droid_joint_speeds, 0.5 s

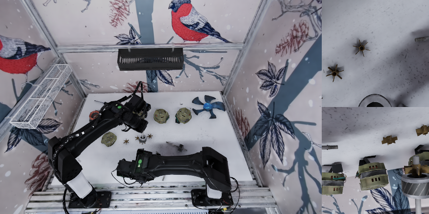R joints 81 100 77 -61 51 -87, 182 3 160, 76 -7 -65, 20 97 13, 64. L joints -39 99 94 -63 4 -7, 302 41 198, 24 -27 -93, -55 -83 10, 8. Camera -121 -56 880, 64 0 -77, -2 -100 -1

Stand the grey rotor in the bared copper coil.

[0.00, 0.00, 0.01, -0.01, 0.00, 0.00, 0.31, 0.29, -0.08, -0.08, 0.11, -0.02, 0.06, 1.00]
